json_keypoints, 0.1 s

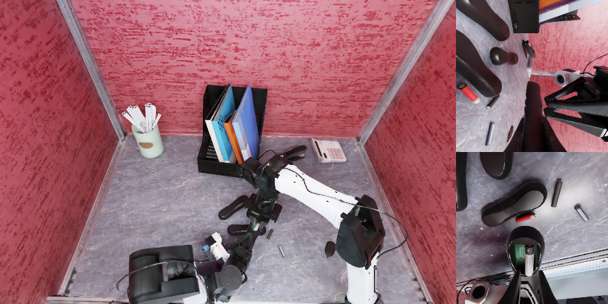R 241 -30 134, -23 12 -97, -47 -88 0, 19. L 203 2 109, 87 -47 -13, 11 -6 99, 20. Camera -111 81 910, 65 -1 -76, -1 -100 1
{"right": {"points": [268.4, -44.3, 249.5, 250.0, -12.5, 133.6, 231.7, -46.9, 133.6]}, "left": {"points": [98.4, 58.4, 124.2, 205.3, 0.5, 128.7, 200.7, 2.8, 88.9]}}

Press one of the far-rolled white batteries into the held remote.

{"right": {"points": [268.5, -42.4, 252.7, 252.0, -9.7, 136.3, 231.3, -48.7, 136.6]}, "left": {"points": [98.4, 58.4, 124.1, 204.3, 1.3, 118.7, 202.0, 2.5, 98.9]}}
